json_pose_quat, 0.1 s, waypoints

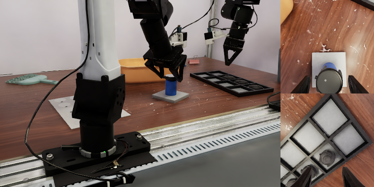R 299 -296 75, 13 15 -98, 69 -72 -2, 49. L 218 11 72, 19 -46 -87, -92 -39 1, 63. Camera -429 419 266, 86 -41 -32, -43 -90 0
{"right": {"position": [0.299, -0.296, 0.075], "rotation": [0.047, -0.923, -0.371, -0.089], "gripper": 0.049}, "left": {"position": [0.218, 0.011, 0.072], "rotation": [0.146, 0.807, -0.532, 0.210], "gripper": 0.063}}

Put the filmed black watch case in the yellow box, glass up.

{"right": {"position": [0.295, -0.301, 0.057], "rotation": [0.015, -0.941, -0.336, -0.033], "gripper": 0.048}, "left": {"position": [0.217, 0.011, 0.073], "rotation": [0.142, 0.807, -0.534, 0.208], "gripper": 0.064}}
